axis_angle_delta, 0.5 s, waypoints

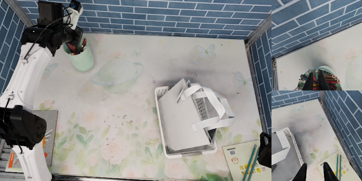R 212 -389 281, 71 -18 -68, -27 -96 -2, 29. L 609 264 206, 69 -7 -72, -32 -92 -21, 11. Camera 147 -1 796, 34 1 -94, 6 -100 1

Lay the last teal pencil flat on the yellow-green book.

right position: 3.7 4.7 6.7; rotation: 0.06 -0.86 0.51 17.9; gripper: 3.5
left position: 0.5 0.0 -1.2; rotation: -0.38 -0.80 -0.46 0.4; gripper: 1.0
